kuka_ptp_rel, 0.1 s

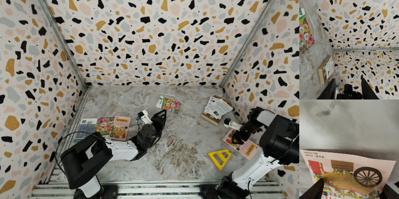R joints -35 112 72 -51 0 -76, 281 -498 19, -1 2 -100, 66 -75 -2, 83. L joints -53 99 40 59 -23 -90, 335 -27 211, 87 -50 0, 0 0 100, 40. Camera -55 61 795, 64 -2 -77, -1 -100 1

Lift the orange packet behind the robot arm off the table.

R: PTP_REL {A1 -0.06, A2 -0.28, A3 0.17, A4 -0.46, A5 -0.05, A6 -0.05}
R: GRIP(63.9)
L: GRIP(40.3)
